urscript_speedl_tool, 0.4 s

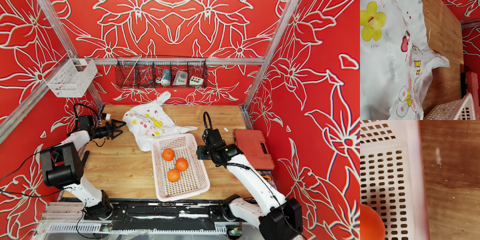R 118 715 389, -25 84 48, 97 21 13, 59. L -345 709 547, 76 36 53, 46 -89 -6, 92. Camera 871, 0 76 65, 100 0 0

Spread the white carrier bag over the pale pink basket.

speedl(in_tool([0.089, -0.018, 0.059, 0.15, -0.06, 0.17]), a=5) # right
rq_move(90) # right
speedl(in_tool([-0.008, -0.021, 0.006, -0.01, 0.04, -0.09]), a=5) # left
rq_move(1) # left
